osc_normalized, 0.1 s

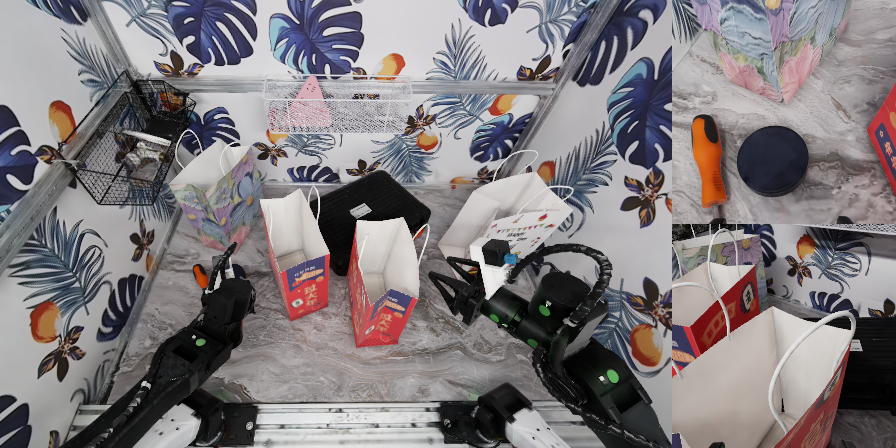R 209 -167 321, 75 62 -23, 62 -78 -6, 50. L 275 285 142, 84 26 -48, 25 -96 -9, 51. Camera -73 44 808, 63 -2 -78, -1 -100 2

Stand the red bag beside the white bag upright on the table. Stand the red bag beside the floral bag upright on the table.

[-0.001, 0.006, -0.022, -0.008, -0.004, 0.005, -0.06, -0.069, -0.060, 0.083, 0.105, 0.030, -0.164, -0.07]
